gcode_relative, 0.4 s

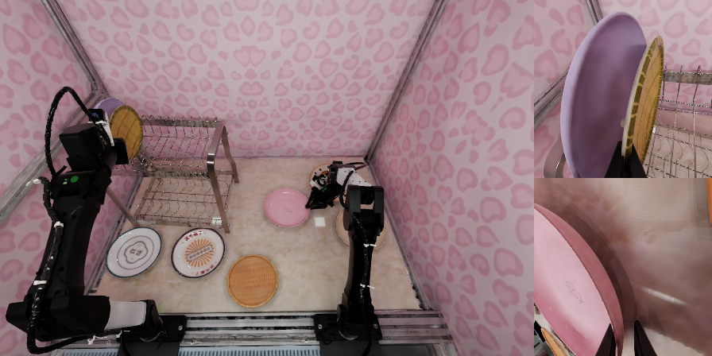R 443 -239 22, -2 57 -82, 2 -82 -57, 14. L 409 397 425, 88 36 -31, 30 -93 -22, 5. Camera -122 -60 890, 64 0 -77, -1 -100 -1

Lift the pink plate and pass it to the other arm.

T1 G91 G1 X0.1 Y-0.3 Z-0.3 A0.0 B0.0 C0.0 S13.6
T2 G91 G1 X0.4 Y2.0 Z-10.4 A-2.0 B-0.2 C0.0 S0.0
